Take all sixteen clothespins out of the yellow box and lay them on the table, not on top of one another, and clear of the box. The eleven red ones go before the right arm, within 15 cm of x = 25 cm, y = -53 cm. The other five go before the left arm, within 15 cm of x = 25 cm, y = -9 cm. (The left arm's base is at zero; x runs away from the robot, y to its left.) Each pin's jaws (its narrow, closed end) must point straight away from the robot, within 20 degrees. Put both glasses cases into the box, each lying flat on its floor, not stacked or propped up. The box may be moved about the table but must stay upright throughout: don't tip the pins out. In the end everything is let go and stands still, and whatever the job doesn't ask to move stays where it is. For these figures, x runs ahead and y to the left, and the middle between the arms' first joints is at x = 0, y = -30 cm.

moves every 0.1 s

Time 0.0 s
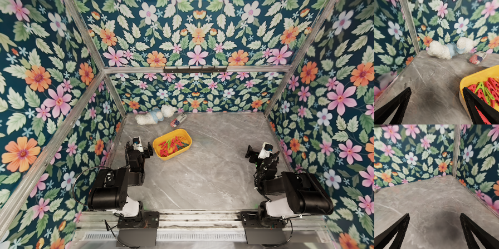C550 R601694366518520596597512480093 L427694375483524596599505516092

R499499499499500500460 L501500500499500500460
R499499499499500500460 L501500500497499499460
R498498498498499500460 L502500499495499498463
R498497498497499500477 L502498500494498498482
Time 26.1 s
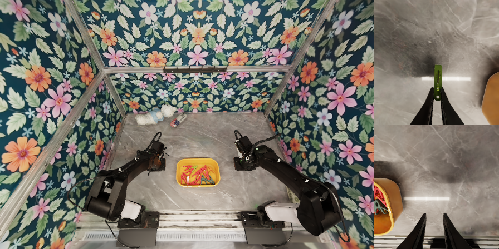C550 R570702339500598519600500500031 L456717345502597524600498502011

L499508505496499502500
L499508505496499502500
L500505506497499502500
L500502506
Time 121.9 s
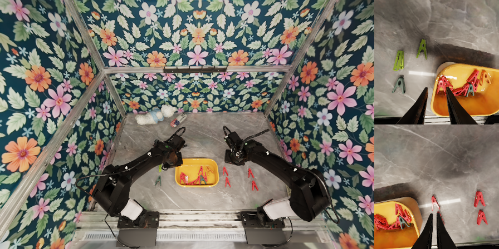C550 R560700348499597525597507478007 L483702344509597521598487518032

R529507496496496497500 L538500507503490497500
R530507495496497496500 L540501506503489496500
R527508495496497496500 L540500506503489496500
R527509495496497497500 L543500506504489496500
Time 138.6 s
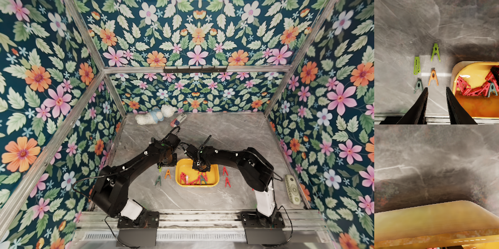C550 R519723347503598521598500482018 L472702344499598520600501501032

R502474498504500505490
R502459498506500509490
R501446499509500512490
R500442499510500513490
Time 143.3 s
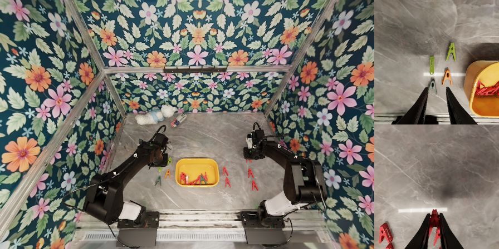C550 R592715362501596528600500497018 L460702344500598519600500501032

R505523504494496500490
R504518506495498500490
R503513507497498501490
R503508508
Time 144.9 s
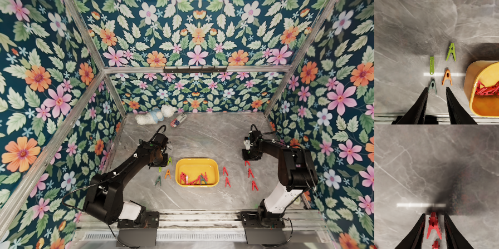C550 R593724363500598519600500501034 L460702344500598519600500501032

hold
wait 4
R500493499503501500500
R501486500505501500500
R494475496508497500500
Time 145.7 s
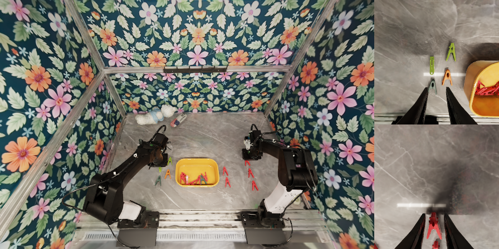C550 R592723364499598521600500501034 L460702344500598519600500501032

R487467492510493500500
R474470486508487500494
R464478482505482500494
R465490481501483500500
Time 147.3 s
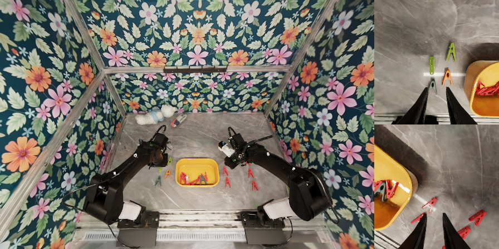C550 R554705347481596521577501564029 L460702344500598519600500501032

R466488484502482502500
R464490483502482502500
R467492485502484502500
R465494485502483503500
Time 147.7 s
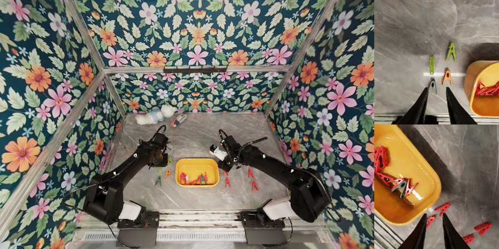C550 R544703342476595519564501577029 L460702344500598519600500501032

R464497484501482502500
R467498486501483502500
R463498485501482502500
R462497485501481503500
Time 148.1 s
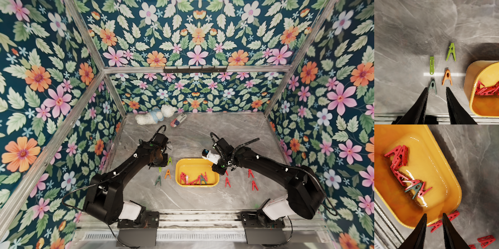C550 R534703338472595514549502587029 L460702344500598519600500501032

R465497486501483503500
R463497485501482503500
R461497484501481503500
R464496486501483503500
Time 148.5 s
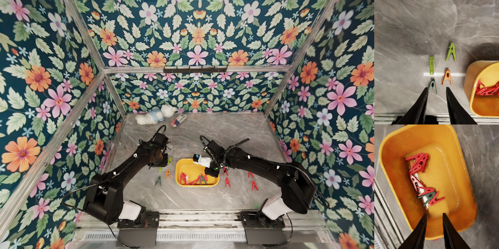C550 R522703333469595508532502595029 L460702344500598519600500501032

R463497484501482503500
R462497482501481503500
R466498483500482503500
R464500481499481502500
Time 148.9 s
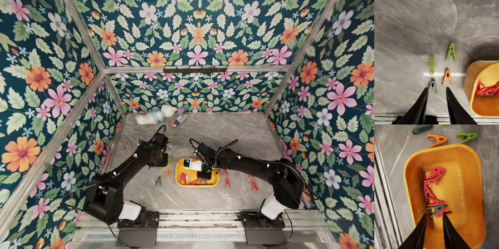C550 R512703330467594503516502599029 L460702344500598519600500501032

R466501482499482501500
R470501483499484501500
R481510485497488499500
R491515489496492497500
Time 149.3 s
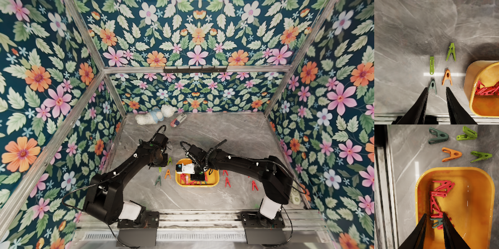C550 R503705326467594497500503600029 L460702344500598519600500501032

R495519492496495496500
R496517492496496496500
R496512492497497498500
R495508493498497499500
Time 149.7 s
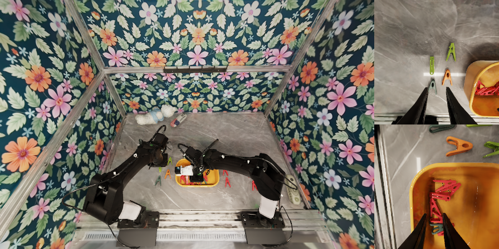C550 R503711326472596493498507600029 L460702344500598519600500501032

R496507493498498499500
R496507494498498499500
R496508494498498499500
R496508494498498499500
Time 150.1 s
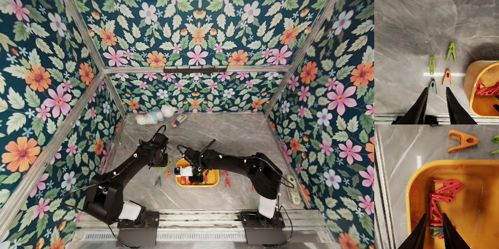C550 R503714325474596491498508600029 L460702344500598519600500501032

R496505494
R496502495
R495499495
R495499495
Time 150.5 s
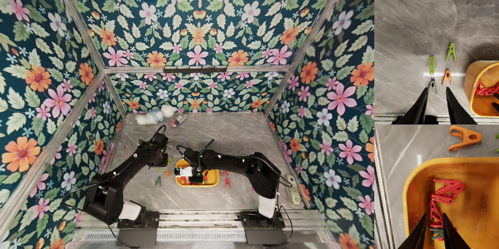C550 R503715325475596491498509600029 L460702344500598519600500501032

R496499495
R496500494
R497500495
R498500497
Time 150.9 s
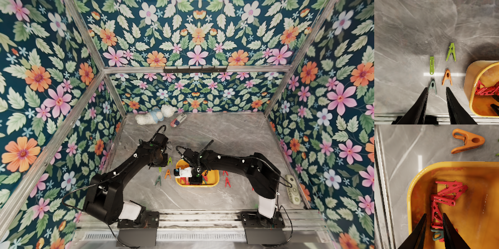C550 R502714324474596490497509600029 L460702344500598519600500501032

hold
hold
hold
R499506501499500498500
R499512501498500497500
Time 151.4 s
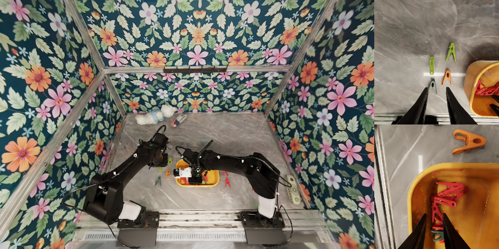C550 R501715324474596489497510599029 L460702344500598519600500501032

R499519501497500495500
R502523499497500494500
R502520500497500495500
R502515500498500496500
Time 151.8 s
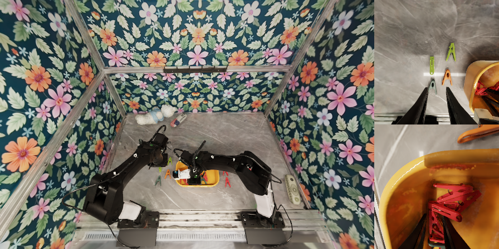C550 R501723324480597486497514599029 L460702344500598519600500501032

R501507501
R500502501
R501501500500500499481
R501501500500500499481
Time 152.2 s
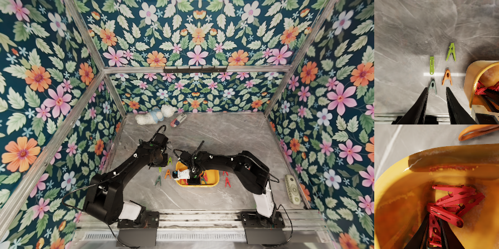C550 R501724324481597485497514599019 L460702344500598519600500501032

R502501500500500499490
R502501500500500499492
R502494500501500501492
R502487500502500502492
R501472500504500506490
R501457500506500509490
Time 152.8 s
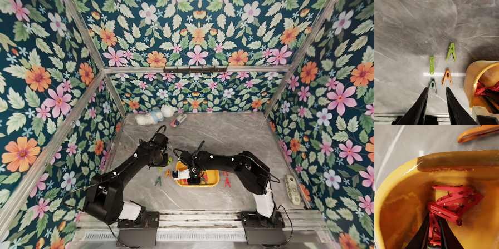C550 R501721324479597486497513599018 L460702344500598519600500501032

R501444500508500513490
R501440500509500514490
R503453498507500511490
R504467498505500508490
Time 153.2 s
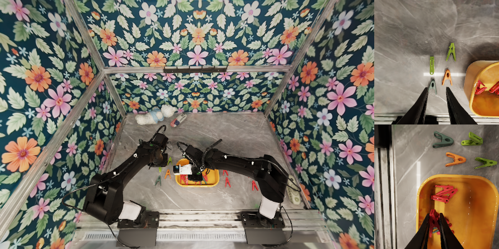C550 R499705325466594495496504600018 L460702344500598519600500501032

R505484497502500503490
R506493496
R505495496
R505495497
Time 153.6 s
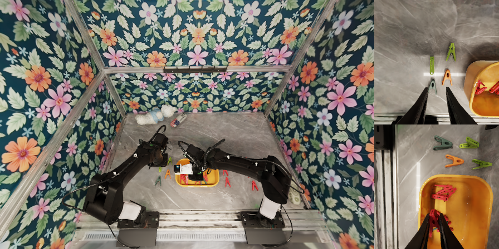C550 R500702325465593496496503600018 L460702344500598519600500501032

R504495497
R504495497
R503495498
R502495499
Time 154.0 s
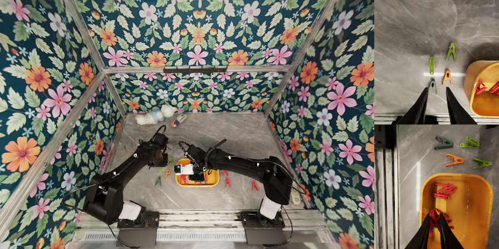C550 R501702325464593496496503600018 L460702344500598519600500501032

R500497499
hold
hold
hold
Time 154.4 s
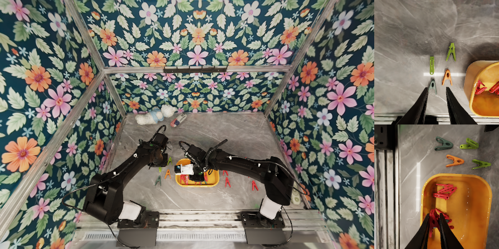C550 R501701324464593496495502600018 L460702344500598519600500501032

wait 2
R505494501500503500490
R510488501500506501490
R520487502499512501490
R527489504498518501490
R534496505497522501490
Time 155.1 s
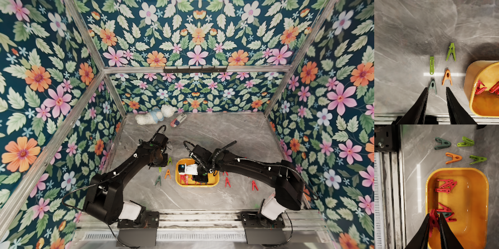C550 R507697322462592498504503600018 L460702344500598519600500501032

R537502509497526500490
R538505511498528501490
R536504512499529502490
R537503513500530503490
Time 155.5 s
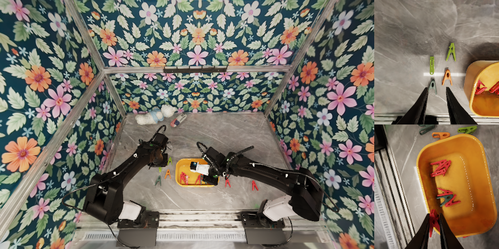C550 R520699322463593504528507596018 L460702344500598519600500501032

R536501514500530503490
R536501514500531504490
R537502514500531504490
R538503513500531503490
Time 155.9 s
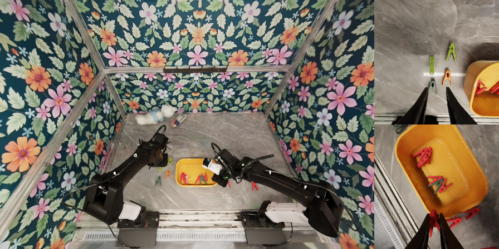C550 R534700323463592513554510584018 L460702344500598519600500501032

R538503513500530503490
R538503513500530503490
R540503512500530503490
R540505511500530503490
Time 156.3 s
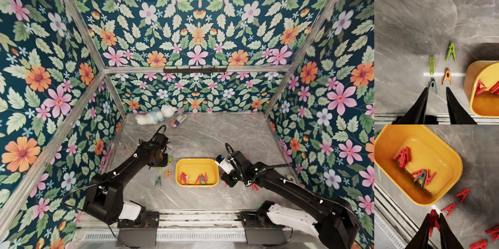C550 R546700324464590524575513565018 L460702344500598519600500501032

R541507509500530502490
R541512508500530502490
R540515508500529502490
R540516508500529502490
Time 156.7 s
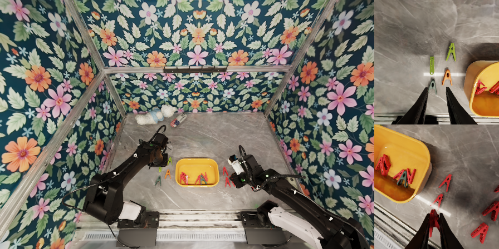C550 R559704325469589532590516541018 L460702344500598519600500501032

R539515509501529502490
R538514511502529502490
R538513511502528503490
R537513511502527502490
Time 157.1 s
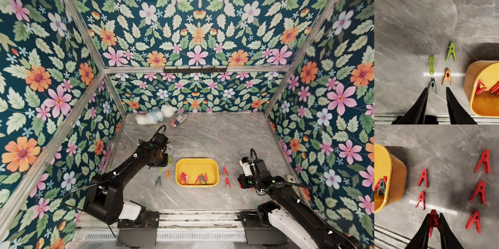C550 R571710325478589540597519513018 L460702344500598519600500501032

R535512511503526502490
R522506510503517501490
R518509509499513500490
R515511510496511499490
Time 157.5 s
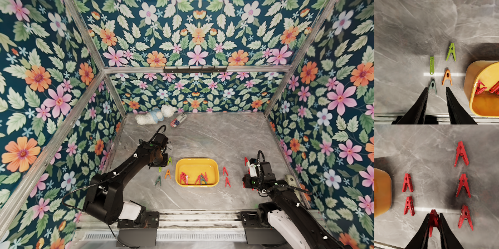C550 R578713325483589543598520497018 L460702344500598519600500501032

R513511508496509499490
R509512507494507499490
R506511507494504498490
R504508508495504498490
